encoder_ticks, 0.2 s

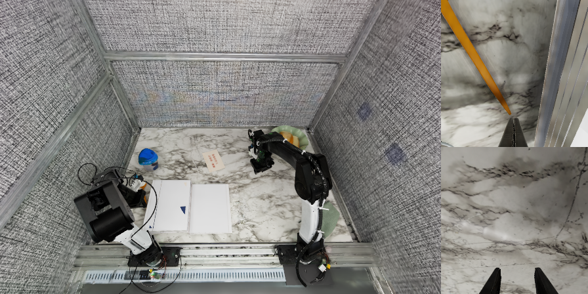R joints 20 118 95 -66 0 -2, 371 -169 63, 1 0 -100, 36 -93 0, 34. L joints 35 92 53 -62 16 34, 202 388 41, 2 -33 -94, 3 -94 33, 0. Camera -141 52 868, 64 -2 -77, -2 -100 2
2279,3391,3127,1296,2047,2028,34,2450,3097,2652,1344,2231,2440,0

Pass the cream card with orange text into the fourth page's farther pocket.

2279,3391,3127,1296,2047,2028,35,2440,3089,2645,1347,2235,2430,0
